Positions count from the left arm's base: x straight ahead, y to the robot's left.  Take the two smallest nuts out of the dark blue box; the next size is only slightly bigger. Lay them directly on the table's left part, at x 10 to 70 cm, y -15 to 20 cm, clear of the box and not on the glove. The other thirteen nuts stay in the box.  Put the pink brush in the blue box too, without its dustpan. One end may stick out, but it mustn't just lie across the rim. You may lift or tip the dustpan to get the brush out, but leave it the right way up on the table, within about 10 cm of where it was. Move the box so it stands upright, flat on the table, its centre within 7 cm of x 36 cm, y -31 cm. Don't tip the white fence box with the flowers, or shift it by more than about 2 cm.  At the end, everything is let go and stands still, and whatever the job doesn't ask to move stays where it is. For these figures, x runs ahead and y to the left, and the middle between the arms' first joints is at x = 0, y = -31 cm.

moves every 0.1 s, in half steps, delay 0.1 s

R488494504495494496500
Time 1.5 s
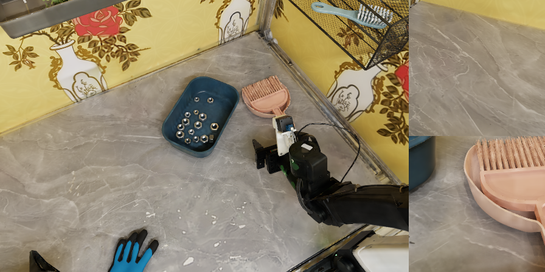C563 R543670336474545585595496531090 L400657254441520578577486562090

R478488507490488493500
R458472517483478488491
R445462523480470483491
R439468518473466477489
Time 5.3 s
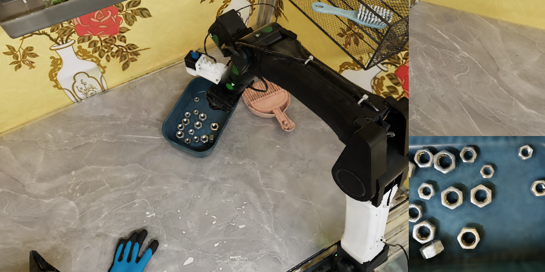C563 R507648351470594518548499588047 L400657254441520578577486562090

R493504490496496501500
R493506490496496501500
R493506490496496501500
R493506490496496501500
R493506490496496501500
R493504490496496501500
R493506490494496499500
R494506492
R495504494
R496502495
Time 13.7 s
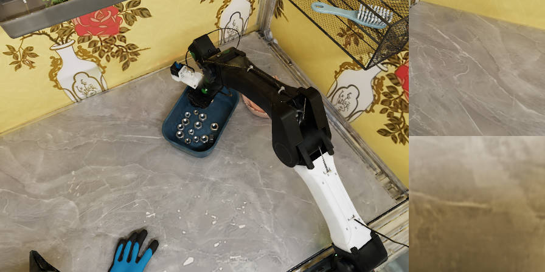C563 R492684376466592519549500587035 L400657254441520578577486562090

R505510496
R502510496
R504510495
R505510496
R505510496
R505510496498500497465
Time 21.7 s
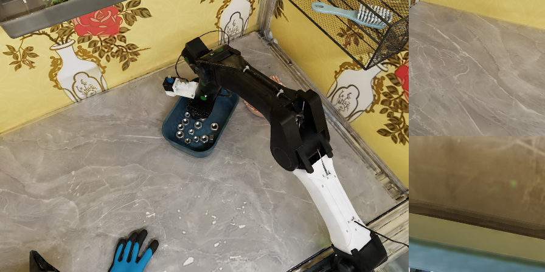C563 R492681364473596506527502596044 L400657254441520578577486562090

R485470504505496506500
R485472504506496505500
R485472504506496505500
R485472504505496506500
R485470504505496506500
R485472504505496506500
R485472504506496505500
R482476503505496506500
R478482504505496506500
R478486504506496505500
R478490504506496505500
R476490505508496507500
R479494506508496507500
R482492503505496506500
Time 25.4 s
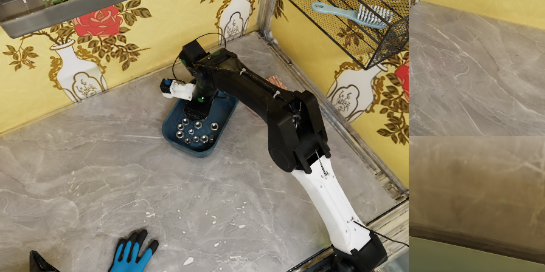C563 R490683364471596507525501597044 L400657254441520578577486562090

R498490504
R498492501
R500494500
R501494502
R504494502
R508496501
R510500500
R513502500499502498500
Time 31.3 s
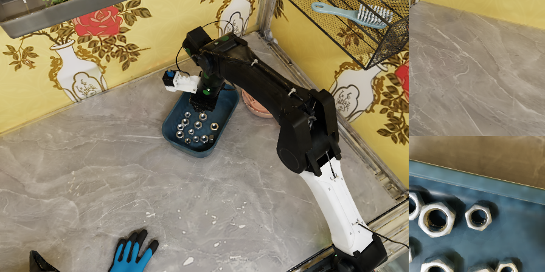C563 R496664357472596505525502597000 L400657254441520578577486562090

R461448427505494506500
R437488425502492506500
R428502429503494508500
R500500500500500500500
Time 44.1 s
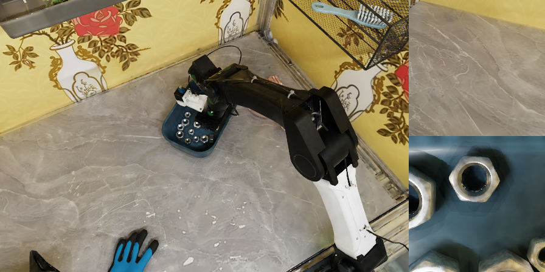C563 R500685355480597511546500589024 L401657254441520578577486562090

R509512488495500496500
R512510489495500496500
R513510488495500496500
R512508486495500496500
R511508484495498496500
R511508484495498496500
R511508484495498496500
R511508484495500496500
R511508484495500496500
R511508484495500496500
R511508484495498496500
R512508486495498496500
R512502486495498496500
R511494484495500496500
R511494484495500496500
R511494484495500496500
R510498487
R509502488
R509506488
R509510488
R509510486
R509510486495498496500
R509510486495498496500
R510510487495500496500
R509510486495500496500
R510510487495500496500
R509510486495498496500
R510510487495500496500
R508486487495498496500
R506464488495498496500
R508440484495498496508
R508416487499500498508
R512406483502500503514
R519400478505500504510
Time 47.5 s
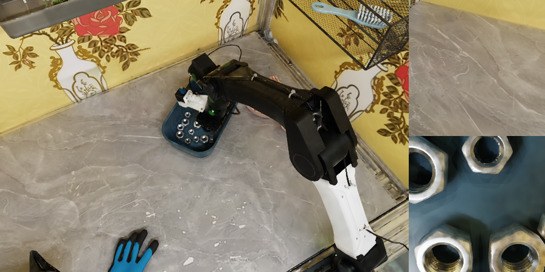C563 R502682352484599505546503589036 L401657254441520578577486562090

R519400478508500507510
R514406482509498508505
R507424490509498508500
R504442495508498507500
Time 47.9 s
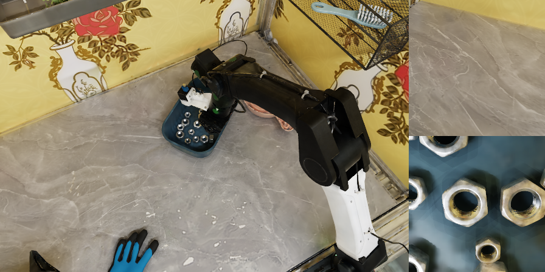C563 R505675349484599506546502589045 L401657254441520578577486562090

R500450497508500507500
R500450500508500507500
R498448501508500507500
R497446502509498508500
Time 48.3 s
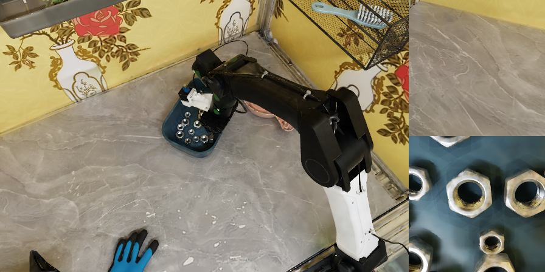C563 R505676348485599505546503589045 L401657254441520578577486562090

R497446502509498508500
R497446502509498508500
R497446502509500508500
R495446504509500508500
R497446502509500508500
R497446502509498508500
R497446502509498508500
R497446502509498508500
R497446502509500508500
R495446504509500508500
R497450502509500508500
R497458502508498507500
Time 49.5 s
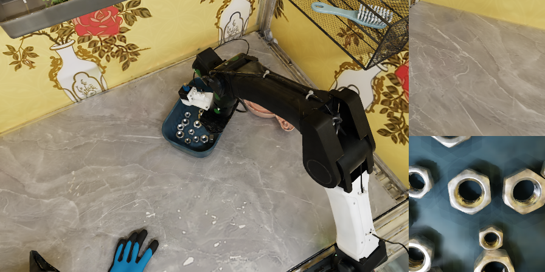C563 R505674348484599506546502589045 L401657254441520578577486562090

R497460502506498505500
R497460502508500507500
R497460502508500507500
R495460504508500507500
R495460504508498507500
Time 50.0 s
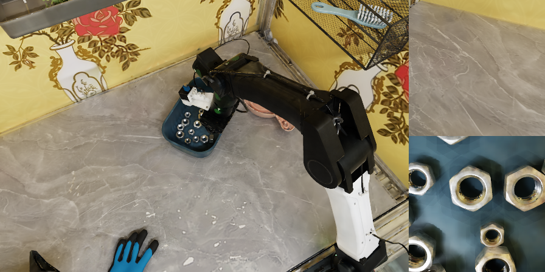C563 R506674348484599505546503589045 L401657254441520578577486562090

R495458506508498507500
R495458506508498507500
R487480512508500507500
R479500518508500507500
R472518523508500507500
R469532525508500507500
R472532523506500505500
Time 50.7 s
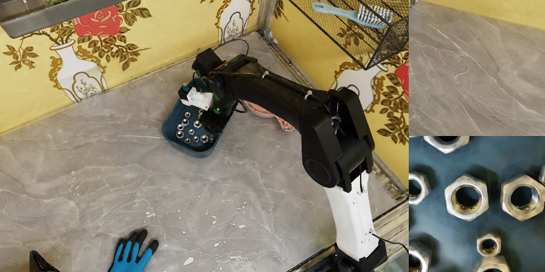C563 R504678349484599506546502589045 L401657254441520578577486562090

R475522523506500505500
R476512521508500507500
R476504518508500507500
R481504514506500505500
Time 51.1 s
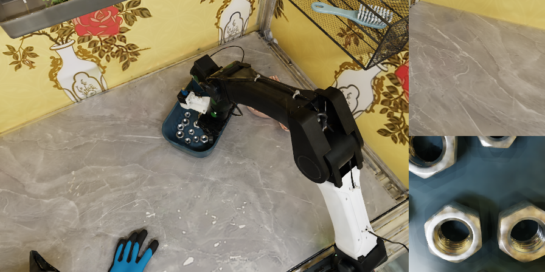C563 R503683351484598506546502589045 L401657254441520578577486562090

R481504512506498505500
R483506510506498505500
R485510506505498504500
R488514504
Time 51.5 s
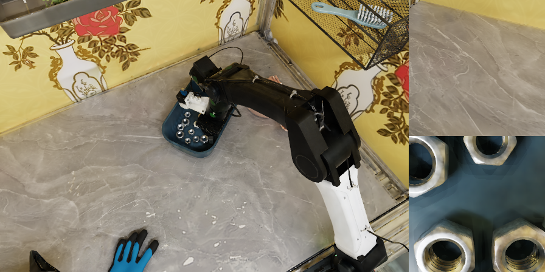C563 R502684352483598508547501588045 L401657254441520578577486562090

R490514503
R490512500
R490512500
R492512499
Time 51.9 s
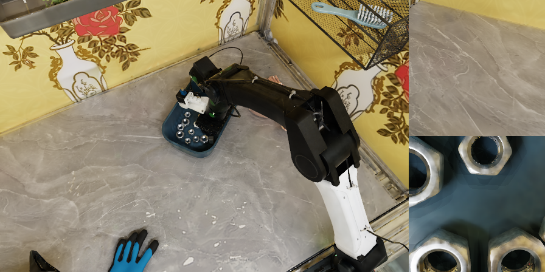C563 R502685353482598509547501588045 L401657254441520578577486562090

R493512498
R493512498
R492512496
R492512496
R492512496
R493512498
R493512498
R493512498501498502495
R493510498501498502495
R493512498500498500492
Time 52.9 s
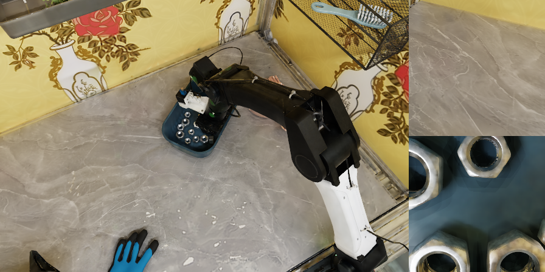C563 R501685353481598509546501589041 L401657254441520578577486562090

R495512496500498500492
R496512495500498500492
R496512495499500498492
R499512496499500498492
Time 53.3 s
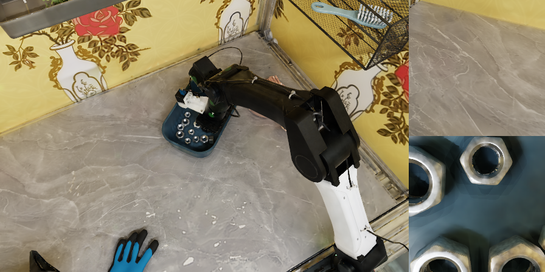C563 R501685353481598509546501589030 L401657254441520578577486562090

R499512496499500498492
R501512494499500498492
R501512494499500498492
R501512494498500497492
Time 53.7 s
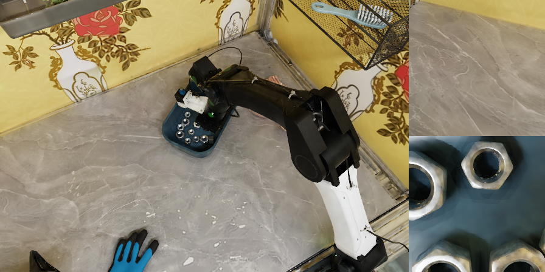C563 R500685353480597510546501589019 L401657254441520578577486562090

R502512493498500497492
R502512493498500497493
R502512493498500497494
R502512493498500497495
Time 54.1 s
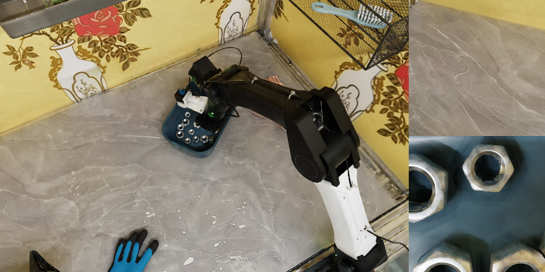C563 R500685353480597510546501589013 L401657254441520578577486562090

R502512493498500497495
R502512493498500497506
R502510493
R502510493
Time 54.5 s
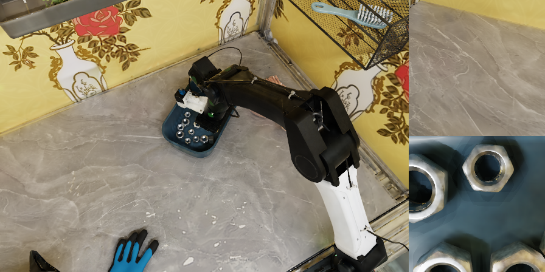C563 R500685353480597510546501589013 L401657254441520578577486562090

R502510493
R502510493
R502510493
R502510493
R502510493
R502486493
R502462493
R502434493
R500406497
R497372500
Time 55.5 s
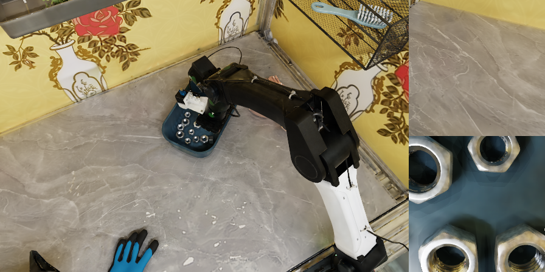C563 R502682352483598507546501589013 L401657254441520578577486562090

R501346494504498505500
R483340468503494508500
R465338443506490511500
R468370447506490511500
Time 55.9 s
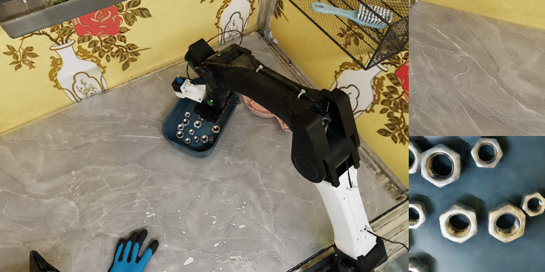C563 R500667350484598506545502589013 L401657254441520578577486562090

R455404443507490512500
R451432447506490515500
R440448443508490517500
R447448452508492517500
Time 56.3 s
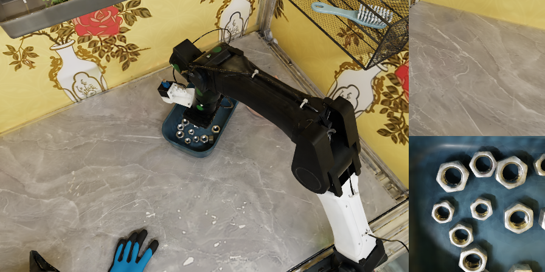C563 R493663340484599504539502592013 L401657254441520578577486562090

R438444457508490521500
R433442460511490524500
R428444454512490526500
R436442461511492524500
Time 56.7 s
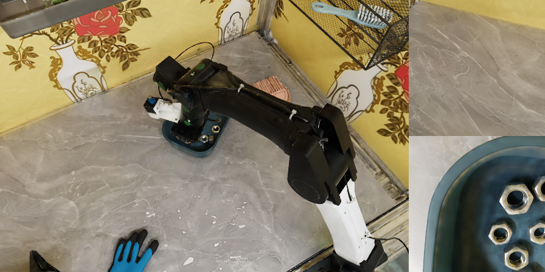C563 R485665332482598504533503594013 L401657254441520578577486562090

R430440460509490526500
R429440461509490526500
R423444453507490527500
R433446460508490524500
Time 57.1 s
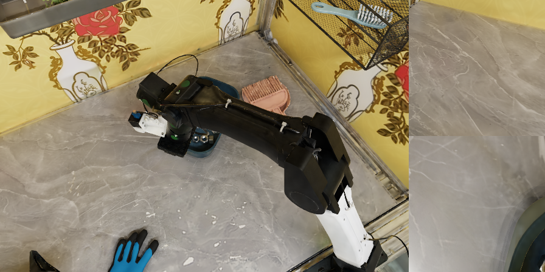C563 R476665324477597504528502596013 L401657254441520578577486562090

R431450457506490525500
R432456458505490524500
R424460452505490524500
R435464459503490520500
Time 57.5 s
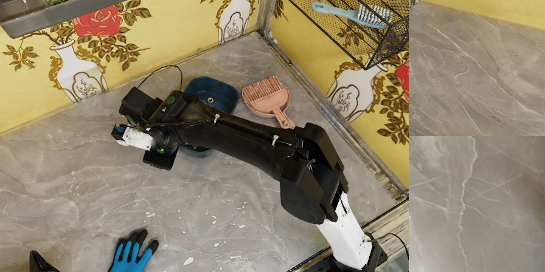C563 R468665316472596504522502598013 L401657254441520578577486562090

R429468455503490520500
R426472458503490520500
R415470453504488522500
R424464462504490522500
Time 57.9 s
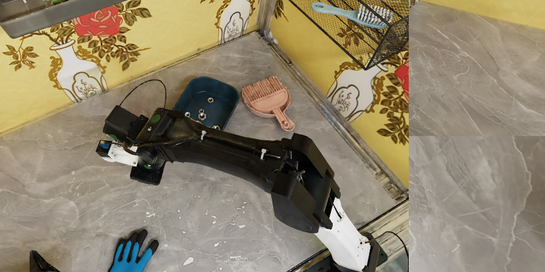C563 R460667307470595502516502599013 L401657254441520578577486562090

R423460460505490524500
R423460460505490524500
R413462453503488525500
R424462462504490522500
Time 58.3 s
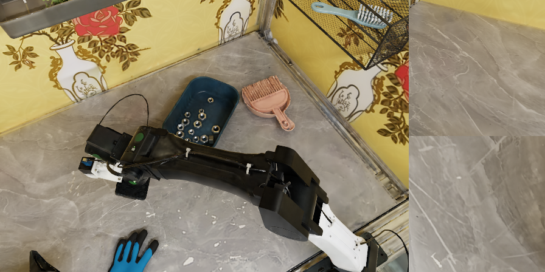C563 R451668299466594501509502600013 L401657254441520578577486562090

R426468460503490520500
R426470460503490520500
R415470453502488523500
R435468463502492519500
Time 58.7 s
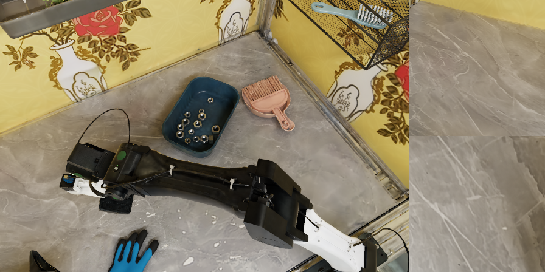C563 R441670292462593500503501600013 L401657254441520578577486562090

R437480465502492519500
R436492471502492519500
R442492479502494519500
R446506481502494519500
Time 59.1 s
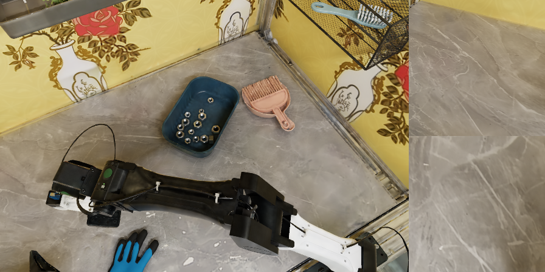C563 R435676286461592498499501600013 L401657254441520578577486562090

R451506484502496519500
R450504493502498519500
R458508497500498517500
R464506499501498514500
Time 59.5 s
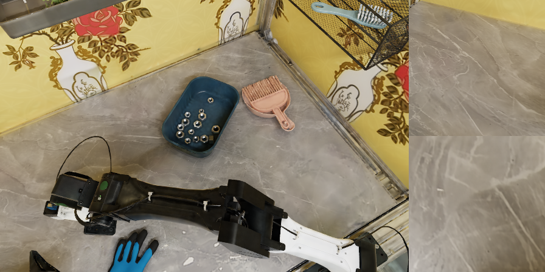C563 R432683284460591498497501600013 L401657254441520578577486562090

R466492501502500516500
R468484501502500516500
R473490500501500514500
R477490499500498510500
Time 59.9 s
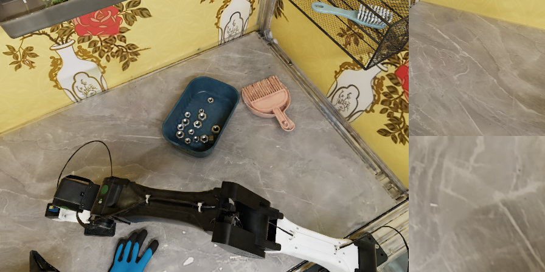C563 R429685284457590498497500600013 L401657254441520578577486562090

R482496499499498508500
R486502498500498507500
R486508498499498506500
R488510497
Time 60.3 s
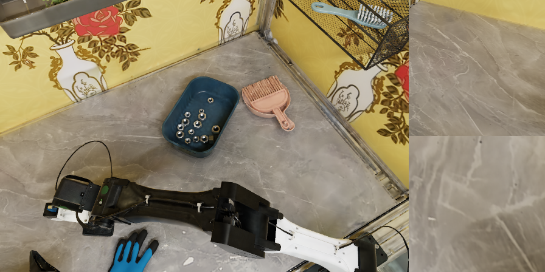C563 R428685284454589499497500600013 L401657254441520578577486562090

R492510496
R495510496
R495510496
R496510495
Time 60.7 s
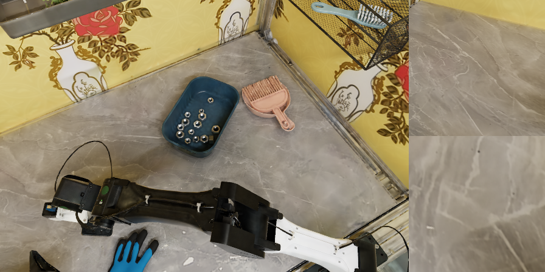C563 R427685284453588499497500600013 L401657254441520578577486562090

R496510495
R496510495
R496510495
R496510495
R498510497498498501517
R498510497498498501517
R498508494498498501511
R501508494
